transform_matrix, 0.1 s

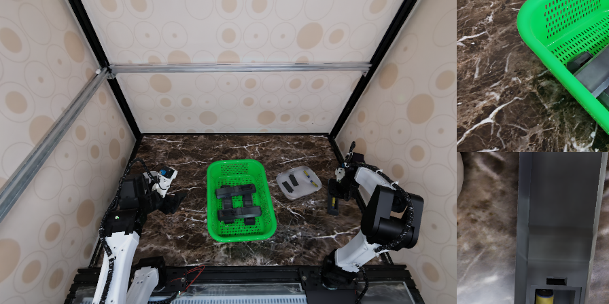R 309 -418 67, 17 -7 -98, -27 -96 2, 10. L 247 244 225, 69 -45 -57, -55 -83 -1, 74. Camera -129 65 881, 65 -1 -76, -1 -100 1
right matrix: 0.948 -0.271 0.166 0.309 -0.263 -0.963 -0.067 -0.418 0.178 0.020 -0.984 0.067; gripper: 0.010
left matrix: 0.468 -0.554 0.688 0.247 -0.322 -0.832 -0.451 0.244 0.823 -0.011 -0.568 0.225; gripper: 0.074

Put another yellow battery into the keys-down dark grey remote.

right matrix: 0.905 -0.306 0.295 0.313 -0.288 -0.952 -0.102 -0.432 0.312 0.008 -0.950 0.083; gripper: 0.000
left matrix: 0.468 -0.554 0.689 0.247 -0.322 -0.832 -0.451 0.244 0.823 -0.011 -0.568 0.225
